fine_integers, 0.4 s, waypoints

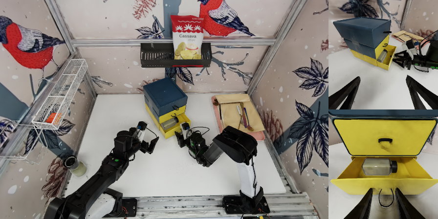R 386 -23 45, 84 46 -28, 47 -88 -1, 49. L 294 147 174, 75 -57 -35, -60 -80 0, 94. Camera -133 85 883, 64 -2 -77, -2 -100 1
38626,-2294,4550,-22352,-5578,-16676,4863,29396,14672,17417,21996,-7377,15223,9445

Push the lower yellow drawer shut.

44205,683,3686,-22601,-5859,-16408,4926,29398,14704,17370,22040,-7363,15203,9550
